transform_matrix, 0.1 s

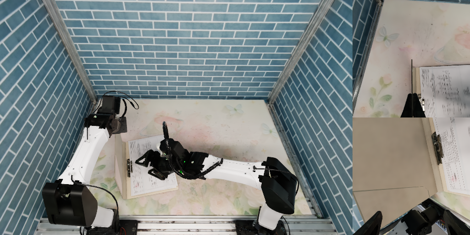R 196 173 179, 14 84 -53, -14 -51 -85, 79. L 368 312 220, 56 17 -81, 19 -98 -8, 3. Camera -130 55 896, 63 -1 -78, 0 -100 1
right matrix: 0.980 -0.140 0.143 0.196 -0.195 -0.512 0.837 0.173 -0.044 -0.847 -0.529 0.179; gripper: 0.079
left matrix: 0.809 0.186 0.558 0.368 0.108 -0.980 0.169 0.312 0.578 -0.076 -0.812 0.220; gripper: 0.003

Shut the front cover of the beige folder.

right matrix: 0.982 -0.101 0.159 0.197 -0.187 -0.421 0.888 0.185 -0.023 -0.902 -0.432 0.215; gripper: 0.080
left matrix: 0.830 0.217 0.513 0.371 0.094 -0.962 0.255 0.280 0.550 -0.164 -0.819 0.214; gripper: 0.000
